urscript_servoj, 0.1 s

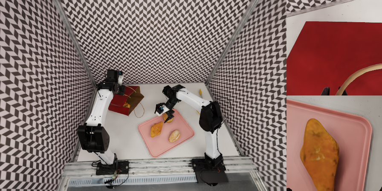R joints 29 122 105 -78 -39 -104, 290 -21 129, -38 51 -77, 77 64 5, 92. L joints -6 94 95 -51 2 9, 439 259 263, 63 -9 -77, -23 -97 -8, 8. Camera -112 116 881, 62 -2 -78, -3 -100 0
servoj([0.5125, 2.1226, 1.8279, -1.3694, -0.6810, -1.8110]) # right
rq_move(4) # right
servoj([-0.0993, 1.6476, 1.6629, -0.8907, 0.0291, 0.1566]) # left
rq_move(233) # left

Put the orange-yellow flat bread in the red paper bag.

servoj([0.5067, 2.1679, 1.8641, -1.4794, -0.6677, -1.9070]) # right
rq_move(0) # right
rq_move(235) # left
